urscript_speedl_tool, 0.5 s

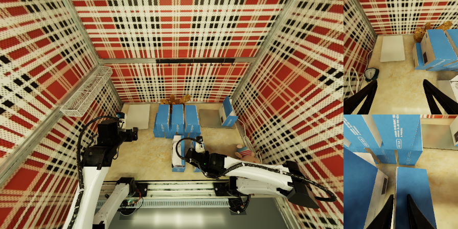R 151 667 249, -4 70 71, 100 1 4, 29. L -249 513 311, 0 62 79, 100 0 0, 92. Camera 799, 0 77 63, 100 1 0

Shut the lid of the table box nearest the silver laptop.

speedl(in_tool([-0.045, 0.025, 0.021, -0.10, -0.03, -0.11]), a=5) # right
rq_move(217) # right
speedl(in_tool([0.000, 0.000, 0.000, 0.00, 0.00, 0.00]), a=5) # left
rq_move(1) # left
